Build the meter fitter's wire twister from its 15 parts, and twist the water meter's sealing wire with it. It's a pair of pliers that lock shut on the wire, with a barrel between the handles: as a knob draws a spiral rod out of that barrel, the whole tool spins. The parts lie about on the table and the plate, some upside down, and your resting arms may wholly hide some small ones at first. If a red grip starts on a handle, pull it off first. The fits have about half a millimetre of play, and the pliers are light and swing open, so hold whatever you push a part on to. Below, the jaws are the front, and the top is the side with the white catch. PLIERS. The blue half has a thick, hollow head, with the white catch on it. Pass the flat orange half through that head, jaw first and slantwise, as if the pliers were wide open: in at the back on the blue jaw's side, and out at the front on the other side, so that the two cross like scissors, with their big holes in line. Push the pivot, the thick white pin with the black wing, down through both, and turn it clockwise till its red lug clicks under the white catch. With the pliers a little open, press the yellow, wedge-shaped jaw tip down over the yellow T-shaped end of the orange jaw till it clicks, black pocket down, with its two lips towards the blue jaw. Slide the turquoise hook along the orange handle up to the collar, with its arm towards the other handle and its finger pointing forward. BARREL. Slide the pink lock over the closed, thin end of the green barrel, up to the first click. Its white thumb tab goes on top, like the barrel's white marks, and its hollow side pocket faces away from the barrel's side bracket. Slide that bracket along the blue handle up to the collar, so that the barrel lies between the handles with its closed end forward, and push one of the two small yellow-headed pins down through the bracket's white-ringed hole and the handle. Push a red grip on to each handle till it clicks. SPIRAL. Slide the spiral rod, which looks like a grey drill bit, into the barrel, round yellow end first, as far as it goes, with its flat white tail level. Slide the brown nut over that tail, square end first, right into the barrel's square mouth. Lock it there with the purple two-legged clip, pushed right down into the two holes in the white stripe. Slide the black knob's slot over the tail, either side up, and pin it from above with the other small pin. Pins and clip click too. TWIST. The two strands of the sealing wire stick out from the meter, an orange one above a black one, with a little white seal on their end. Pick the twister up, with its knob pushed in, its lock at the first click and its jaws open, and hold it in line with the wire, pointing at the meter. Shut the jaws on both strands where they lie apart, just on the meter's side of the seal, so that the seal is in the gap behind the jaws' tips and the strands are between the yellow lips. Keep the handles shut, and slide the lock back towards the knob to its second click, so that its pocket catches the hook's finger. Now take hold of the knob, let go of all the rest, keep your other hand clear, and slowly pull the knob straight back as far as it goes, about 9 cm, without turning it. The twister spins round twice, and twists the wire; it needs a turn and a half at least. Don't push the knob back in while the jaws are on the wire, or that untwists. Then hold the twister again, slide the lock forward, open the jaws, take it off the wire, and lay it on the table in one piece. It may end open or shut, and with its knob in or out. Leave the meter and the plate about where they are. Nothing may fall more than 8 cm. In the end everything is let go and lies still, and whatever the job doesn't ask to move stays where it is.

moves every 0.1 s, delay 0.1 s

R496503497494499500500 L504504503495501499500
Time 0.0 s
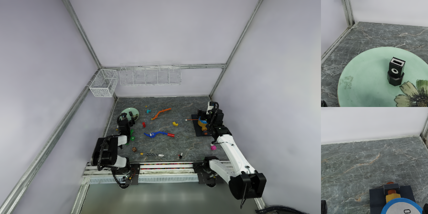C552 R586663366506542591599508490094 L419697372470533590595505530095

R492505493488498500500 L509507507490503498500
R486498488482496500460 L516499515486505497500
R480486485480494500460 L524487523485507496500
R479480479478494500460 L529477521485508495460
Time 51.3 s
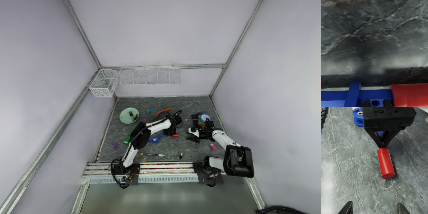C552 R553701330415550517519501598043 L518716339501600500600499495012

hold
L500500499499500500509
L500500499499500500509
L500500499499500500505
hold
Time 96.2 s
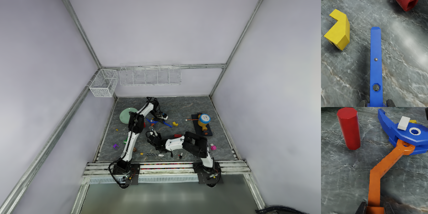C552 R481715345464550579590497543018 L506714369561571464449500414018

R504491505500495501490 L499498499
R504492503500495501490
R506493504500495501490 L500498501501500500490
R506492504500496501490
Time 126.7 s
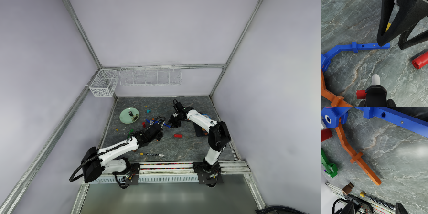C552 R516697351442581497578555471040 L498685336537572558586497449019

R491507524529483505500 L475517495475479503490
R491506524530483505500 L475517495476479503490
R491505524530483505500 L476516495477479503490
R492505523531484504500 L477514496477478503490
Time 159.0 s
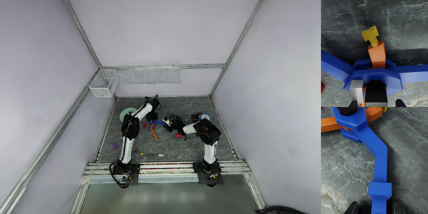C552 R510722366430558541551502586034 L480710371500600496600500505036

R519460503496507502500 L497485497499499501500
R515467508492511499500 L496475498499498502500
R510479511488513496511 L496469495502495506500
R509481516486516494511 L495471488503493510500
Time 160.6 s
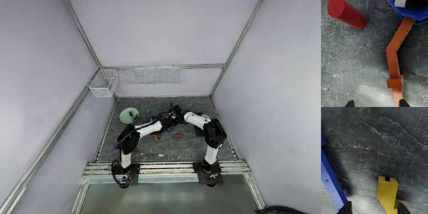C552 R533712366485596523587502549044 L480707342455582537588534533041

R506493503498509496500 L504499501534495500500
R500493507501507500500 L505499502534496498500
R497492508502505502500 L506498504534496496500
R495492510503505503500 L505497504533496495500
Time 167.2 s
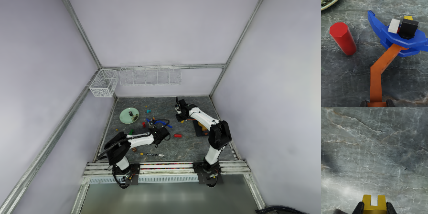C552 R545697368489596527592500538022 L479704346476569568595502531017

R501483485501477498490 L513479502491523488490
R493490488500473497490 L517483501494526489490
R490492490500471497490 L521484502497528489490
R489491491500470497490 L525483505501529488490
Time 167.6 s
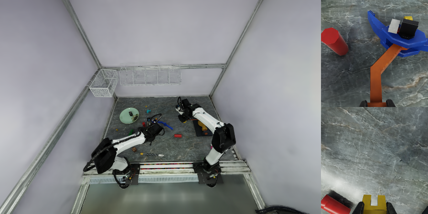C552 R546695365487596524583497556022 L479700345496578563599496512017

R487491493501470498490 L529481508504529487490
R486492494501469498490 L531480511507529487490
R486495494500469498490 L534479513510530487490
R485497493499469498490 L535479514512530487490
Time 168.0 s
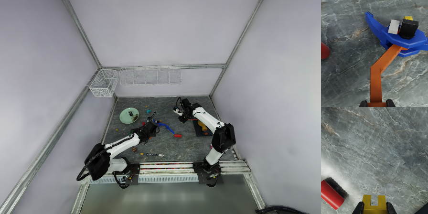C552 R545694364485597520566495575022 L481700344516580558599489487017

R485498492499469498490 L536477516514530486490
R484499491499469499490 L537476517517530487490
R484500490499468499490 L538475519519530487490
R484501490499468500490 L538476519520531487490
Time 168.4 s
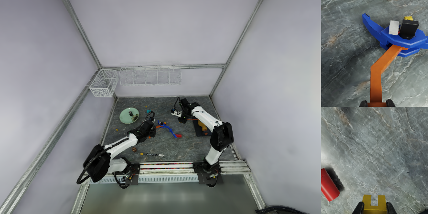C552 R543695362483597515544494590022 L485702345535576554591486462017

R484501490499468500490 L536477520521530487490
R484503490499468501490 L534482519522530488490
R484503490498469501490 L533484517522530489490
R484505490498469501490 L532484516523531489490
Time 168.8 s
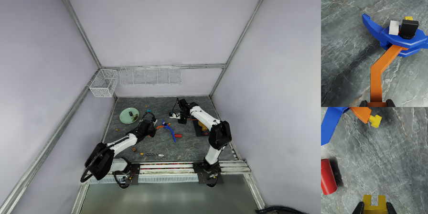C552 R540698361481598509518495598022 L488705347551570550578486440017

R484506489498469502490 L531483516525531489490
R484507488497468502490 L527484513526530489490
R485508488497468503490 L525486511526530489490
R485509488497468503490 L521489509524526489490
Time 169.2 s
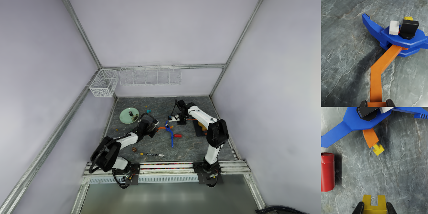C552 R538701359480598502491496600022 L491710348564564543561492421017

R485509487497469504490 L519490509522522489490
R485509488497470504490 L517492508518516490490
R485508489497473504490 L517492509515511490490
R487506491497479504490 L515491509512508491490
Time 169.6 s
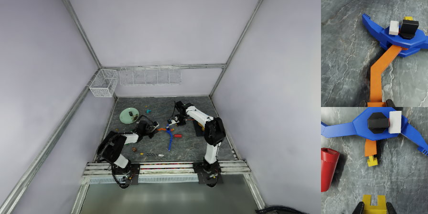C552 R535706358479598495466497594022 L492714349571558540550498413017

R489506492497485504490 L513493507509506492490
R490506493498489503490 L511494505507505493490
R491507493498492503490 L510496504506504494490
R491508493497494502490 L509497503505504495490
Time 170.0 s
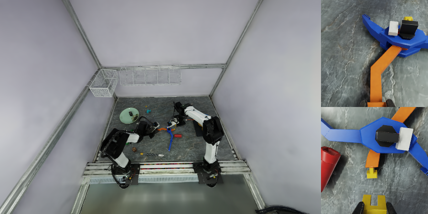C552 R534708358478597494457496590022 L493715350574554541548500412017

R493509491496495502490 L508498503504503496490
R494511489495495501490 L507499502503503496490
R495512488495496501490 L506501501502503497490
R495511488495497501490 L506501501502503497490
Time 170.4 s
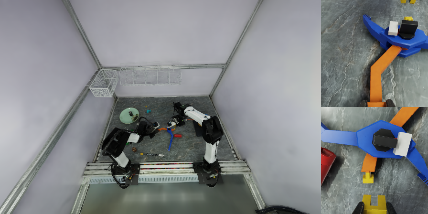C552 R534710358478597494456496590022 L493716350575553541548501412017

R495508488495497501490 L505501500502503498490
R495505489495497501490 L505501500502503498490
R494504489495497501490 L505501500501503498490
R495503489495497501490 L505501500501503498490
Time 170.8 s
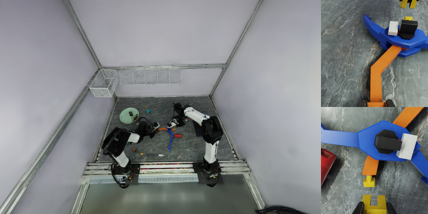C552 R534711358478597493456496590022 L493716350575552541547501412017

R495503489495497501490 L505501500501503498490
R495503489495497501490 L504500500501502498490
R496503490496497500490 L503500499
R498501492497498500490 L503499499
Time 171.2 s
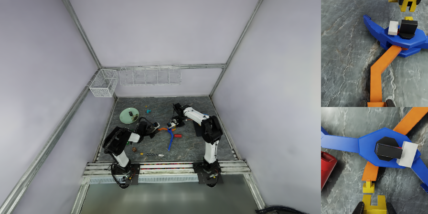C552 R532712356477597490454498589022 L494716351576551540546501411017

R500500495 L502499499
R501499498
hold
hold
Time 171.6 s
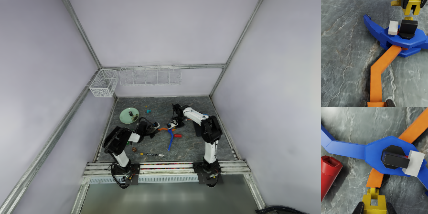C552 R532712355477597489453499588022 L494716351576551540546501411017

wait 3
R500501501
R499502502501501501490
R499504501
R499506501501502502490
R499505500
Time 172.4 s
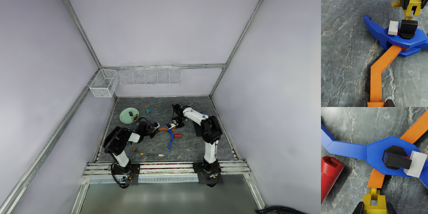C552 R532713355477597488453500588022 L494716351576551540546501411017

R499503501502502501490
R498500503502502501490
R498499504502502501490
R498498504502502501490
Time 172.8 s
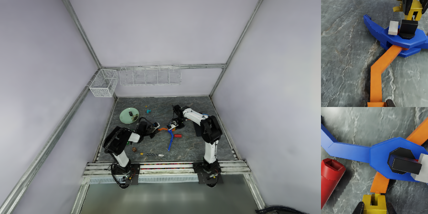C552 R532715354477597488453500588022 L494716350576551540546501411017

R498498504502502501490
R498498504502502501490
R498498503502502501490
R499498503
R499498502
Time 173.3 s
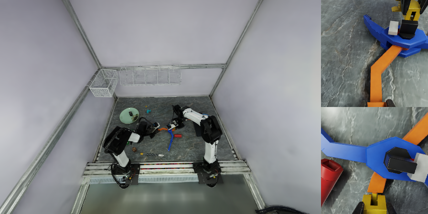C552 R532715355477597489454499589022 L494716350576551540546501411017

R500498501
R500498500
R500498500
R500497500
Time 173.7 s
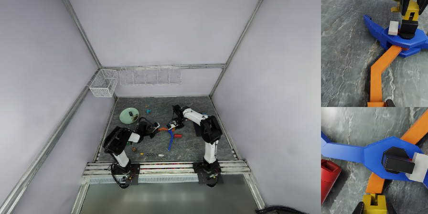C552 R532715355476597489455499589022 L494716350576551540546501411017

R500497500
R500497500
R500497500
hold
hold
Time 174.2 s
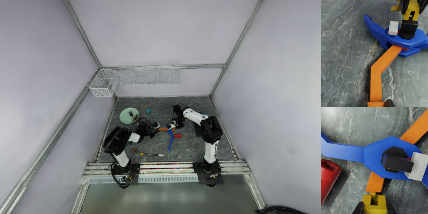C552 R532714355476597490455498589022 L494716350576551540546501411017

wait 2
R500502500
R500503500501500500490
R501507499
R501509499500500500490
R500508501
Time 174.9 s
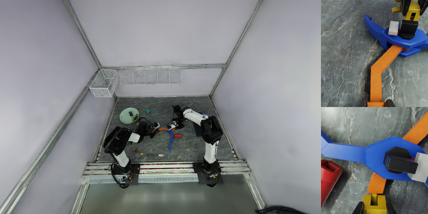C552 R532716354476597490455498589022 L494716350576551540546501411017

R500508501499500499490
R500510500
R500507500
R499504501500500500490
R499503501
R499504501
R499504501
R499504501
R499504501
R499504501
R499504501
R500503500
R500503500
R500503500
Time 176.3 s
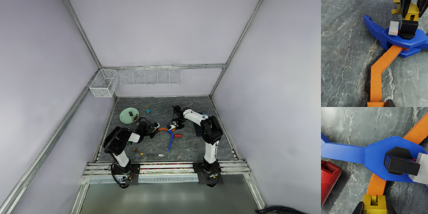C552 R532716354476597490455498589022 L494716350576551540546501411018

R500503500
R500503499
R500503499
R500502499
R500502499
R500502499
R500502499
R500502499
R500502499
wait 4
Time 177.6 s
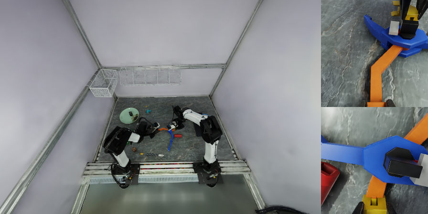C552 R532717354476597490455498589022 L494716350576551540546501411018

R500498500
R502506501499501501490
R504514501
R506516500497501499490
R507515498497501498490
